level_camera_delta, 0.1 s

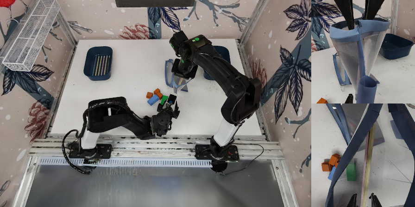R 107 676 509, -5 97 23, 94 12 -31, 15. L 70 742 433, 36 5 93, 93 10 -36, 14. Camera 882, -2 88 47, 100 2 0

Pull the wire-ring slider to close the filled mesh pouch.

R522464522516463506501 L503503497500501503486
